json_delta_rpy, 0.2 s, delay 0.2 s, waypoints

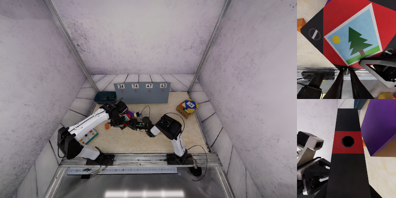R 242 117 141, 15 99 -4, 5 -5 -100, 30. L 211 154 169, 4 -6 -100, 13 -99 6, 14. Camera -142 -67 893, 66 0 -75, 0 -100 0

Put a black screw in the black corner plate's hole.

{"right": {"position": {"x": -0.3, "y": 0.2, "z": 1.3}, "rotation": {"roll": 0.0, "pitch": 0.0, "yaw": 0.1}, "grip": 0.00}, "left": {"position": {"x": -0.9, "y": 0.6, "z": -2.0}, "rotation": {"roll": 2.5, "pitch": -2.2, "yaw": -49.2}, "grip": 0.00}}
